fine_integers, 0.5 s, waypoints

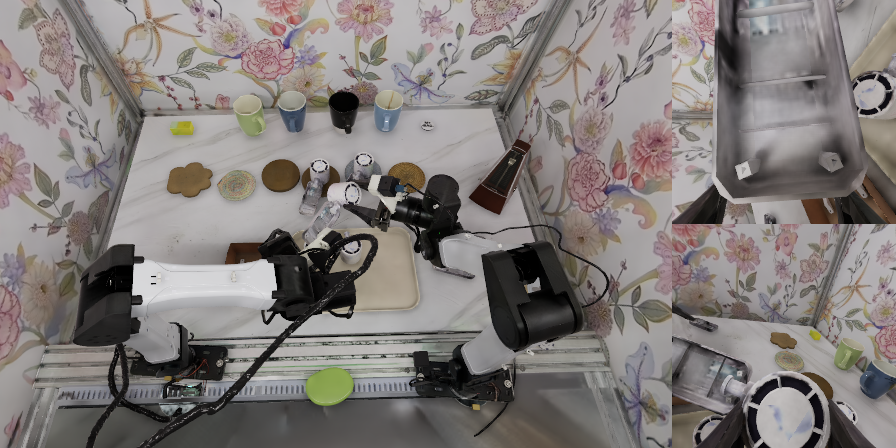R 322 -49 207, 26 97 -3, 94 -24 25, 53. L 211 84 171, 82 25 -51, -35 -48 -80, 69. Camera -137 -41 878, 50 3 -87, 7 -100 0
32241,-4903,20670,-13176,-13076,-15548,5259,21115,8356,17095,-20370,9862,-9431,6882

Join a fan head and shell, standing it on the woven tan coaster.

47526,-15549,13309,-20178,-13922,-10698,1172,23156,26850,9526,-25209,9572,-2938,6978
